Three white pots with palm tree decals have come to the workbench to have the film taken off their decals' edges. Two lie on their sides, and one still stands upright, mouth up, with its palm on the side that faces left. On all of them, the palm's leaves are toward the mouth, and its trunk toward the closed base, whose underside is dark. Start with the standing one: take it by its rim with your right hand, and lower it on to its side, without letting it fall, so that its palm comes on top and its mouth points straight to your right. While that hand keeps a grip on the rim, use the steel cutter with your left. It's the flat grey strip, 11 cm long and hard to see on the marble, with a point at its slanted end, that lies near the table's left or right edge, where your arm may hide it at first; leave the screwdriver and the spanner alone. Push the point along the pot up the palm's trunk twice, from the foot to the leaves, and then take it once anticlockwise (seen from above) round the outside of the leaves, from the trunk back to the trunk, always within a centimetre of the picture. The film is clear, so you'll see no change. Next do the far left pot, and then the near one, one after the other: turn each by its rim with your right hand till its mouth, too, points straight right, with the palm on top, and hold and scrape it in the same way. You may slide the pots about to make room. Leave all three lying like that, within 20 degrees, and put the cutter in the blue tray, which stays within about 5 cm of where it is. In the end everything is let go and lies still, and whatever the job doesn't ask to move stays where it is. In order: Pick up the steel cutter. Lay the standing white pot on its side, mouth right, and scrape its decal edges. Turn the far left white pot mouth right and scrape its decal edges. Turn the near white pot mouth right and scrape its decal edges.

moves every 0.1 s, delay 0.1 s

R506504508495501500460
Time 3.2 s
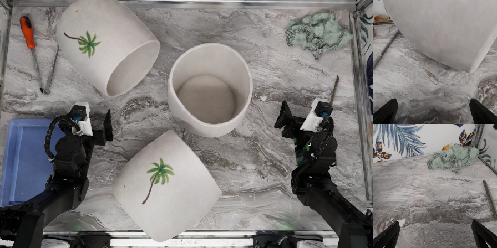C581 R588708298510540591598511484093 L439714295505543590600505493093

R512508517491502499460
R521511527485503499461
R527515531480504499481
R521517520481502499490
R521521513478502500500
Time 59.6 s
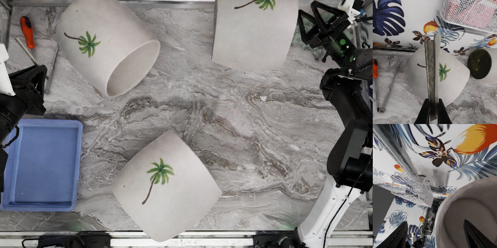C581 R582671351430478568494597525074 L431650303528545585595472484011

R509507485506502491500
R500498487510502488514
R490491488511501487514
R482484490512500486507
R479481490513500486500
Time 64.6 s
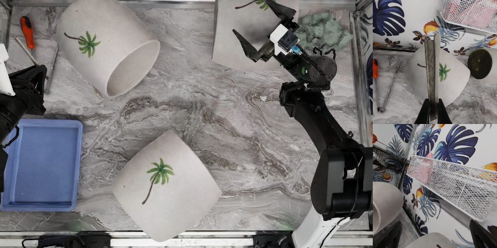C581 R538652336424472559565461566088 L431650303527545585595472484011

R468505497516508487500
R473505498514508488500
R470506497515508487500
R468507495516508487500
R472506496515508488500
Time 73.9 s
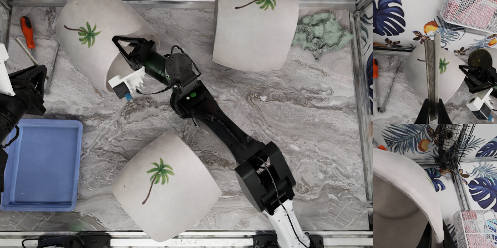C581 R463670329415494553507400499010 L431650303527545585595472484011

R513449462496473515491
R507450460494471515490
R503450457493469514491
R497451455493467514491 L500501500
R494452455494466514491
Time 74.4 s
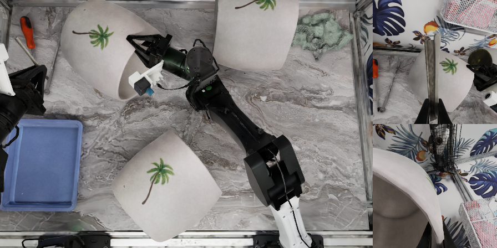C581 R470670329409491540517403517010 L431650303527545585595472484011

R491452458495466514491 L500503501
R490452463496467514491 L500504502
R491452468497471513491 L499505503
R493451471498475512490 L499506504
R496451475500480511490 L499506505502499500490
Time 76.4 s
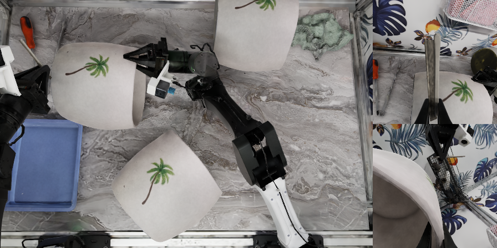C581 R468674318402478497518412544010 L431655305526543586595473484011

R508500503
R507500503
R507500503
R507500503
R507500503
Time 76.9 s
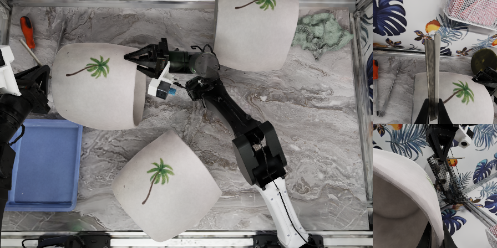C581 R468674318403478496518412544010 L431655305526543586595473484011

R506499504
R505499504
R504499504
R504499504
R504499504
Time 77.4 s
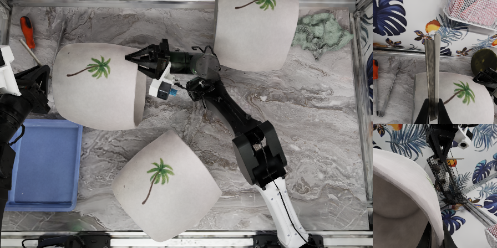C581 R468674317403477496519412543010 L431655305526543586595473484011

R503500504
R503499503
R503499503
R503499502
R502500501
hold
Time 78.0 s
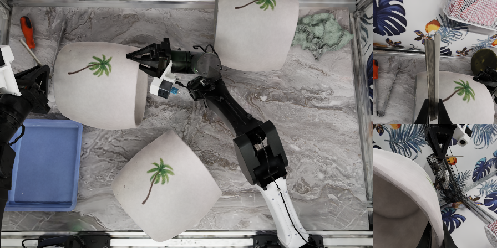C581 R469674318402478498519413545010 L431655305526543586595473484011

hold
hold
R499499498
R499499498
R499499498
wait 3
R500499499 L506505507
R500499500500500500491 L512509514
L516512521
L517511524
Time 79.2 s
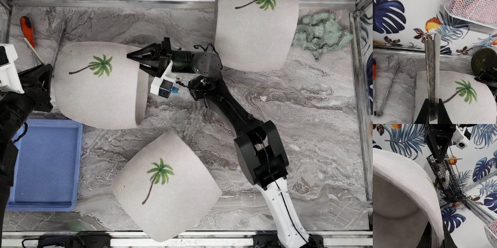C581 R469674318402478497518412545010 L433659308528545585595472484011

L509511518503498501490
L502511512505497501490
L498509508505497501490
L498506507505497501490
L500504505503498501490
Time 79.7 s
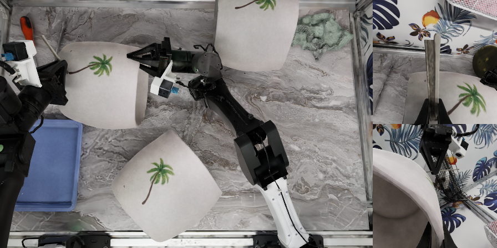C581 R469674318402478497518412545010 L436664312528544586595472484011

L502503503
L508503501
L513502501
L518501502
L519501502
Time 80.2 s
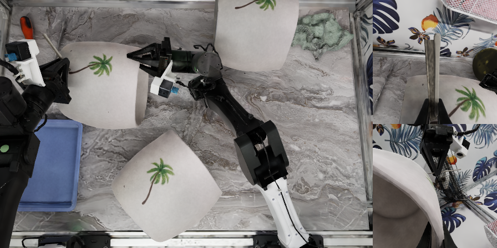C581 R469674318402478498518413545010 L439663313527541587595473483011

L519502504
L519503505497498500490
L518503508497498500490
L518504509497498500490
L517505508497498500490
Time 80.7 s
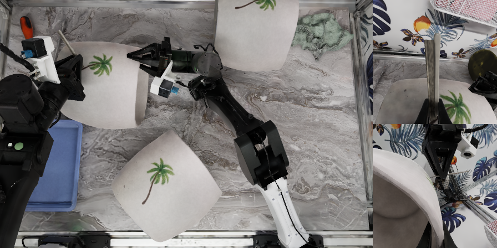C581 R469674319402478498518413545010 L447662315528540588595473483011

L517505507497498501490
L518505505497498501490
L518506505497498501490
L512496504497498501490
L505487504497498501490
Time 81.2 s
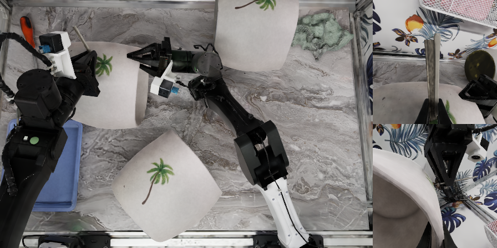C581 R470674319402478498518413545010 L454663317528540587594472482011

L486484498497497501490
L471482492
L465484487
L461483484
L465485481503501502490
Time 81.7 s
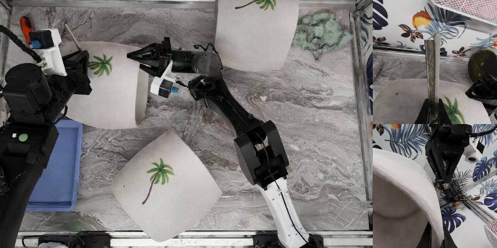C581 R470674319402478498518413545010 L447662316525545586595471487011

L473496485503503502490
L479504491502503502490
L490508496502504502490
L498505500503504502490
L501502502505503502490
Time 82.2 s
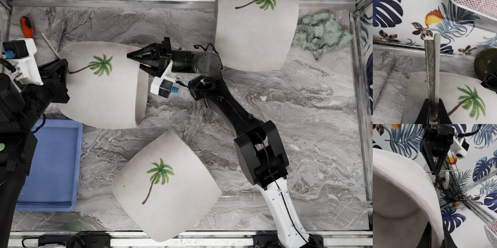C581 R470674319402478498518413545010 L436664312525546585595471488011

L501506502504502502490
L501505501502501502490
L502504499
L507504498
L512503498
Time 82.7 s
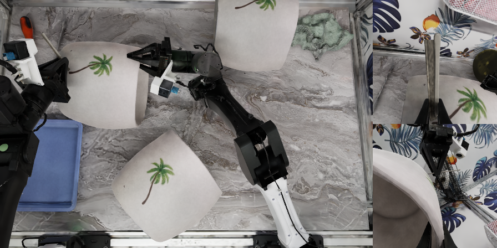C581 R470674319402478498518413545010 L437664313526541587595471485011

L516502499
L521501500
L521502502
L521503504
L519503506
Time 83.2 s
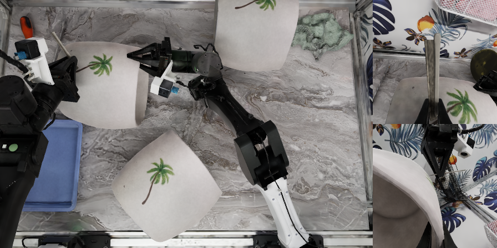C581 R470674319402478498518413545010 L443663314527540588595473484011

L518504508497499500490
L516505507497498500490
L514505506497498501490
L511505505497498501490
L507505503497498501490
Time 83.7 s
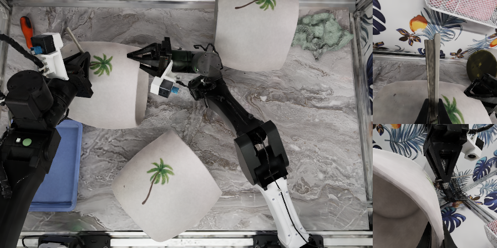C581 R470674319402478498518413545010 L450663316527540587595473483011

L506505502497498501490
L507505502497498501490
L510505502497499501490
L510505502497499501490
L508505501497499501490
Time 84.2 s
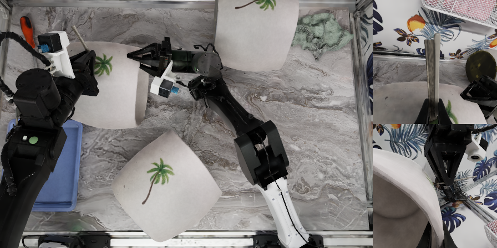C581 R470674319402478498518413545010 L453663317527540588595473483011

L505505501497499501490
L502505501497498501490
L501505501497498501490
L501505501497499501490
L502505501497499501490
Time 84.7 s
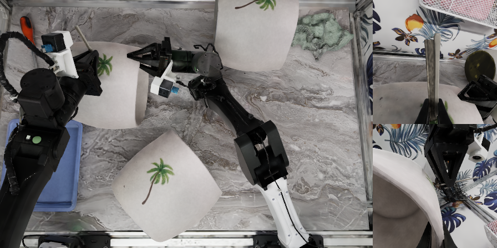C581 R470674319402478498518413545010 L454663317527540588595472484011

L501505500
L500504499
L499504498
L499504498
L500504499
